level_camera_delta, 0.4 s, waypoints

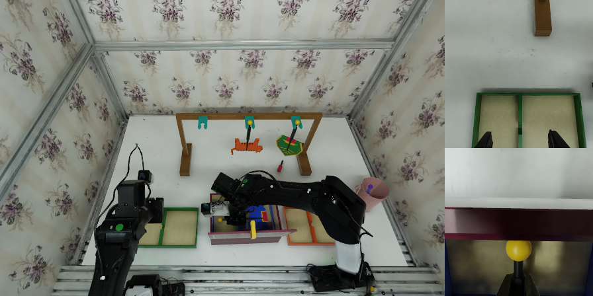R 23 852 334, -22 98 -1, -4 0 100, 12. L -222 712 327, 0 78 63, 100 0 0, 46. Camera 891, 0 79 61, 100 0 0

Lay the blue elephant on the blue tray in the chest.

R500507501501500500488 L500500500500500500501
